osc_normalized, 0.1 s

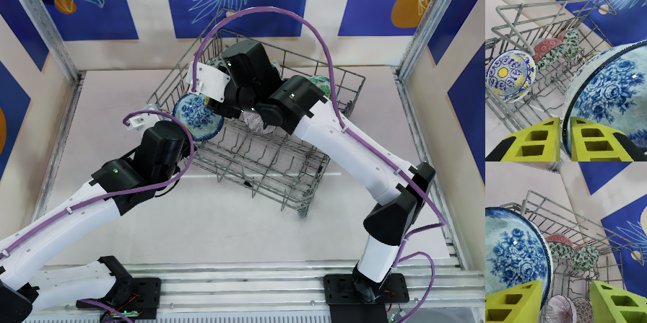R 351 55 367, 65 55 -53, 75 -32 58, 34. L 301 137 279, 88 -11 -46, 19 -81 56, 5. Camera -179 -4 938, 52 0 -86, -2 -100 -1

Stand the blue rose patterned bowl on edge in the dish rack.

[0.003, 0.005, 0.009, 0.003, 0.005, -0.010, 0.26, 0.008, -0.014, -0.007, -0.010, -0.008, -0.004, 1.00]
